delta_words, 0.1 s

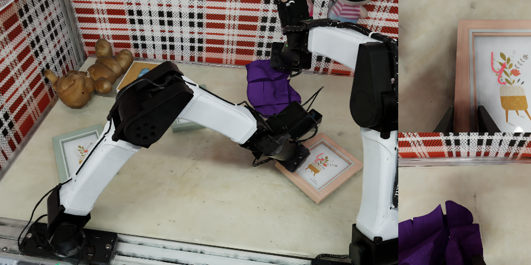R 242 520 808, 7 74 67, 99 0 -11, 13. L 249 651 587, 51 72 47, 62 8 -78, 24. Camera 694, 0 70 72, 100 0 0

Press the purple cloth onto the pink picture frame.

R right 12 up 10 away 3 tipaway 2 cw 1 tipright 1 close 13 L right 31 up 13 near 4 tipnear 1 ccw 3 tipright 6 close 24
